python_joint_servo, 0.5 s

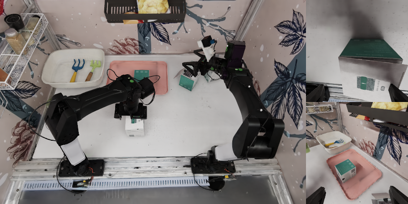R joints -4 79 67 -13 -53 -19, 392 -198 314, 60 75 -27, 78 -63 -1, 89. L joints -51 101 84 -77 -2 -51, 199 75 128, -1 10 -99, 0 -99 -10, 88. Camera -172 -15 867, 53 -2 -85, -2 -100 1
right.servo_j([-0.067, 1.376, 1.177, -0.234, -0.929, -0.339])
right.gripper.move(0.089)
left.servo_j([-0.891, 1.758, 1.465, -1.349, -0.043, -0.892])
left.gripper.move(0.088)

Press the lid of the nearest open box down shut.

left.servo_j([-0.897, 1.790, 1.447, -1.336, -0.062, -0.904])
left.gripper.move(0.089)
